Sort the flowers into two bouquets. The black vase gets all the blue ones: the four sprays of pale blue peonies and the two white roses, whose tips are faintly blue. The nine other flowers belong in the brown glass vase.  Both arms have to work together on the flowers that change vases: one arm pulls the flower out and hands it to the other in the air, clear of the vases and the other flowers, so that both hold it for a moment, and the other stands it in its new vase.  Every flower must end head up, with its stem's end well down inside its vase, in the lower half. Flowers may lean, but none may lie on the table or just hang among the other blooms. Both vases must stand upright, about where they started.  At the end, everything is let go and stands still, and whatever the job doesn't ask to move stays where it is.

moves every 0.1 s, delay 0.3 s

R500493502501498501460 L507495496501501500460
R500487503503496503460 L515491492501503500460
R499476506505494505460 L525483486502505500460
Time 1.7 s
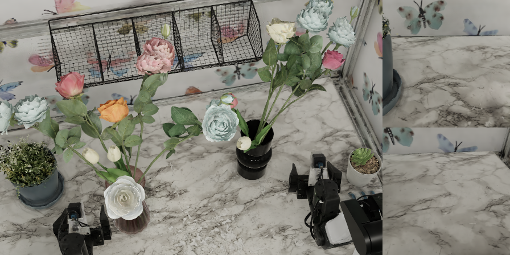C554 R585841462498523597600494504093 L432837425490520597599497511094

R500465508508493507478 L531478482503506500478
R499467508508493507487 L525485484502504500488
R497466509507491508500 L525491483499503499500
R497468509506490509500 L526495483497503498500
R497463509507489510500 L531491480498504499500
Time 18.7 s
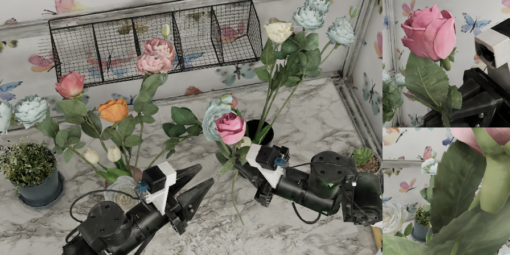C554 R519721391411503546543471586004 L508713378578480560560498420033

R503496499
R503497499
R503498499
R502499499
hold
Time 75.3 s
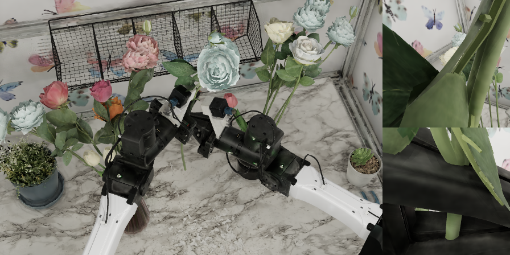C554 R495750437411488544545496589003 L505737442559497580579523443003

R499506501 L501498500501501499514
R503496500
R505489498 L502505501
R505489498 L502506501
R505489498 L496507494
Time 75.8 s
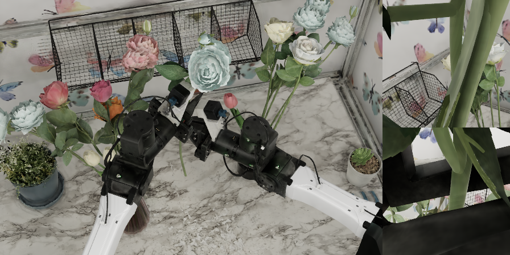C554 R493755438410493544544496590003 L504735441559495581579523444020

R505489498 L491508487
R512486504501502503498 L483509476497501500500
R518483509501505504498 L477506468496501499500
R525479516501508506498 L470505464495501496500
R531476522501510507498 L468508464492501495500
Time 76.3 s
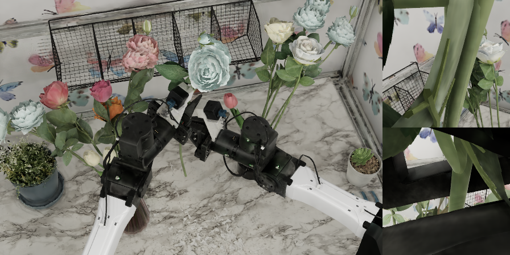C554 R494755438410493544544496590003 L503737440559496580579523443021

R528478520500509507498 L474513473491500495500
R530477521501510507498 L480518481489501495500
R532475522501511508498 L483523486487501494500
R535472524501512508498 L482525489486501494500
R538469525502512509498 L485522490487500494500
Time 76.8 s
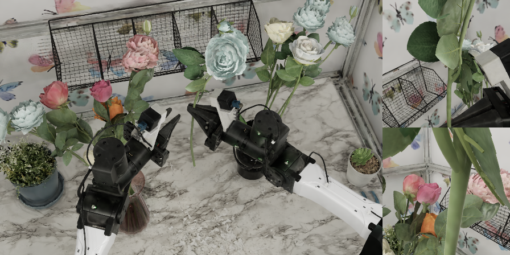C554 R502752444415490552553498585003 L492735425560493580579517442021

R538467524503512510498 L487517490489501495500
R537468523503512509498 L489515491490501496500
R538471522502512509498 L492515495491500497500
R541473522503513509498 L496515499492500498500
R538477520502512508498 L498514501494499499500
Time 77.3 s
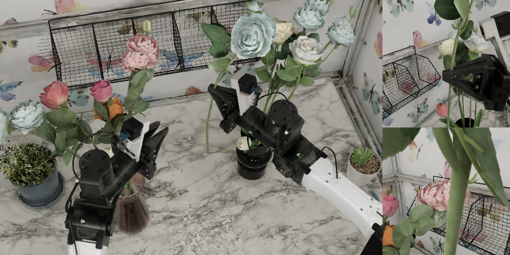C554 R514747455425486565566502575003 L486738420560496580580506440021

R540482518501513508498 L497513503495499500500
R541487516501514507498 L497512503495498501500
R539489513501513507498 L497511502496498501500
R541498513499513506498 L497509502496498501500
R540506513498514505498 L497507502
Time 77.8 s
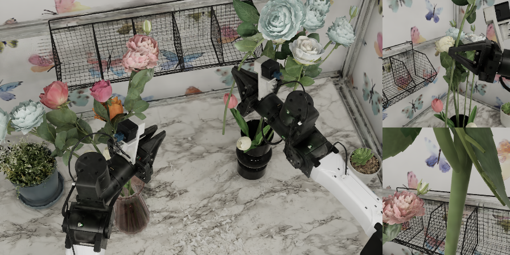C554 R527743465438483577577506563003 L485739419561498579579502439021

R539511514497513504498 L497503501
R535510512498512504498 L498501501
R530506509499510504498
R525503506500509505498
R521499504500507504498
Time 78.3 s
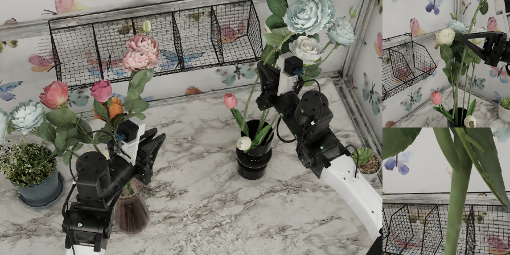C554 R542746471454485587587511548003 L485742419561501579579499439021

R517497503501506504498
R516497502501505504498
R514498501501504503498
R513499502501504503498
R513498502501504503498
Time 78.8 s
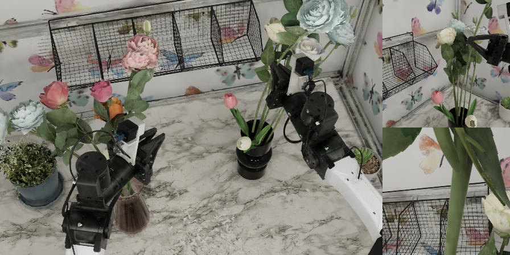C554 R550749474463487592591515539003 L485742419561502580580499439021

R512499502501504503498
R511498501502503502498
R509497500502502502498
R507495499503501502498
R505494498503501502498
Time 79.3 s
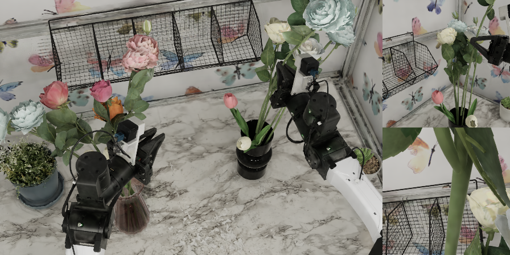C554 R553751475467488594593516534003 L485742419560502580580499440021

R504493498503501502498
R504493498503501502498
R504493498503500502498
R503494498503500502498
R502495499
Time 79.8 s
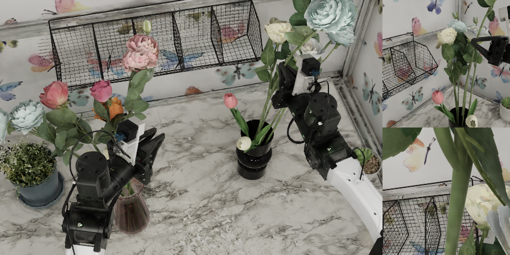C554 R554752475468489594593516533003 L485742419560502580580500440021

R500498500
hold
hold
R499502501
R499502501
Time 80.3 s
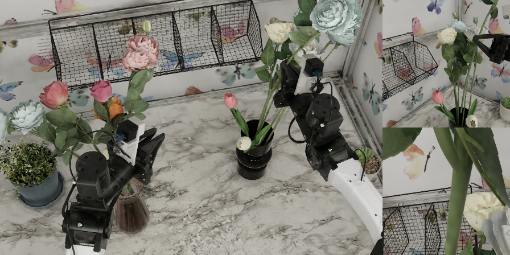C554 R555750475469485594593517533003 L485742419560502580580500440021

R499502501
R499502501
R499502501
R499502500
R499502501
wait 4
R501505501499499499509
R502508502498497498500
R502517501498496498500
R501522500498496498500
R498531497499496499500
R499530495502497500509
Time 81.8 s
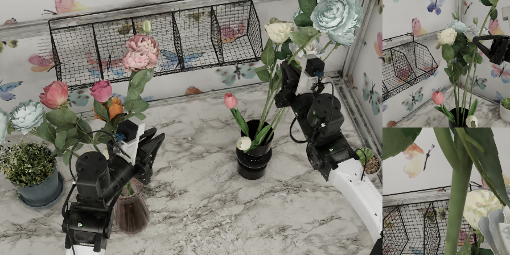C554 R556751475468486594593517534004 L485742419560501580580500440021

R502527492505498503500
R505523492507499505500
R508520491508500507500
R510518490509500509500
R512517490510500511500
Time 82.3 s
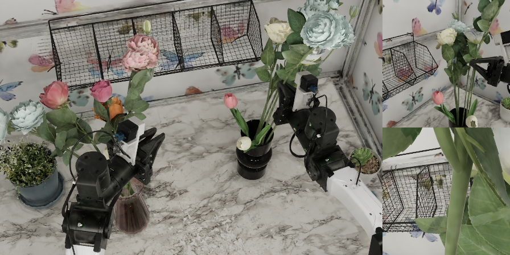C554 R556771476465495593592516536005 L485742419560501580580500440021

R513517491510500512500
R509503494510500510500
R506507496509499509500
R504515497508499510500
R505525497507499510500
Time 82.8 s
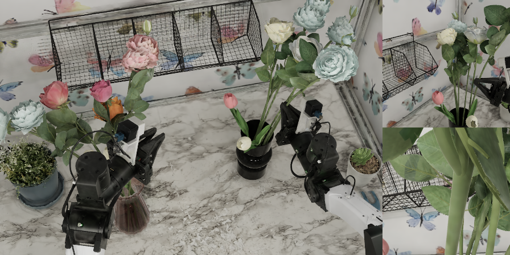C554 R560787473466490593591523536005 L485742419560501580580500440021

R504526498506499509500
R503514498508499509500
R503510498507500507500
R502509499504501504500
R501508500
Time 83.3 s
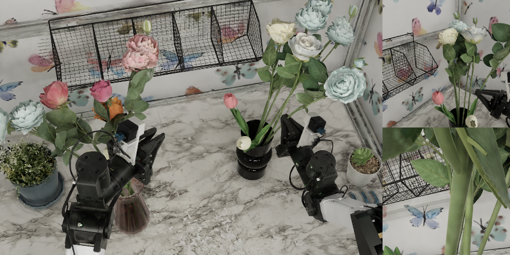C554 R561798472466482592587530538005 L485742419560501580580500440021

R501508501499501500540
R500508502498501500540
R500507502498501500536
R500507502498501500514
R500506502498501500507
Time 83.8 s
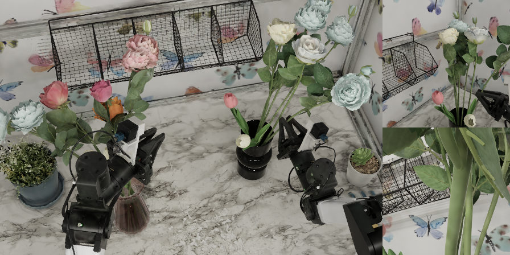C554 R562799471467474591586532541032 L485742419560501580580500440021

R500504501
R500502500
hold
R502503495
R504503491
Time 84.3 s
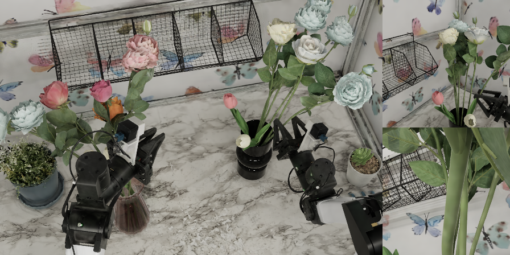C554 R562800472467476591586532539057 L485742419560501580580500440021

R507504483
R509499476
R511493470505499501500
R511490467506499500500
R508491470507499497500
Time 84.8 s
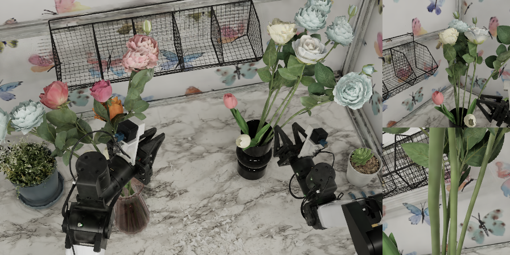C554 R563806469467481592587533538057 L485742419560501580580500440021

R504493474507499494500
R498494481508498488495
R492497486508497484495
R487497489510496480495
R484499491510496478495
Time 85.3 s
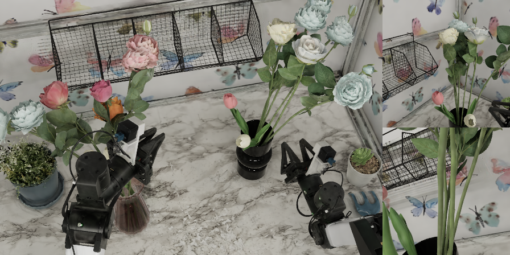C554 R567808458467480592587530538056 L485742419560501580580500440021

R482500492511496476495
R480502493511495475495
R481505493511495475495
R480506493512495475495
R480505493512494475495
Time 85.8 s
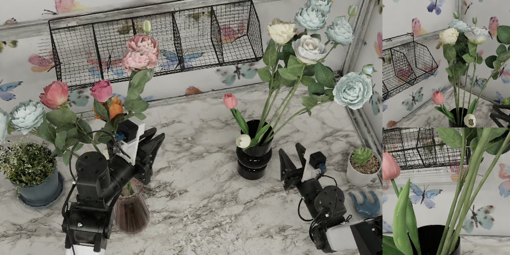C554 R565809455461481590591510541048 L485742419560501580580500440021

R480505493513494475495
R481503493513494476495
R482503494512495478495
R485501494511495482495
R486501495510495484500
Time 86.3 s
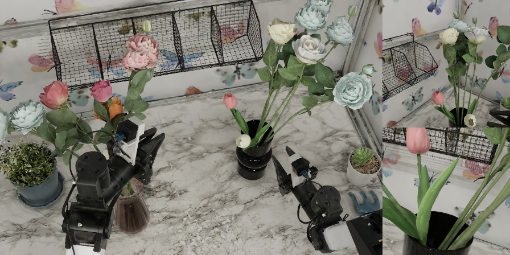C554 R559813454451485586586477545039 L485742419560501580580500440021

R487501496510495485500
R487500496509495487500
R488499497509496489500
R488497497509496490500
R490495498508496493500
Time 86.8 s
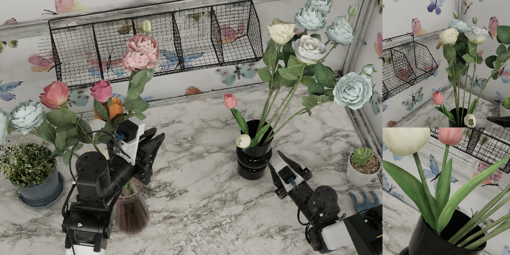C554 R555815453445488582577456545034 L485742419560501580580500440021

R492492498506497495500
R494490498505497497500
R495490499505498499500
R495490499504498499500
R495490499504498499500
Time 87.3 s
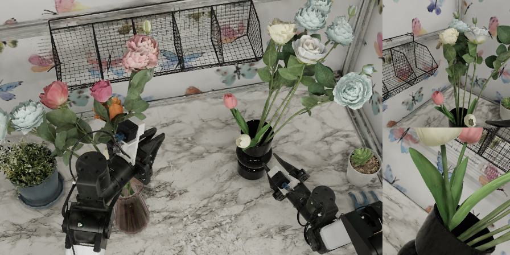C554 R553817452442489581572447545034 L485742419560501580580500440021

R496491499503498500500
R497492500
R499496500
hold
hold
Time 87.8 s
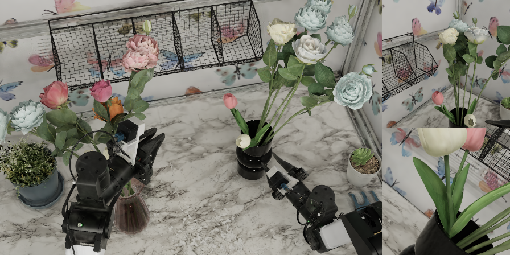C554 R552816452440488579571445544034 L485742419560501580580500440021

hold
hold
hold
hold
hold
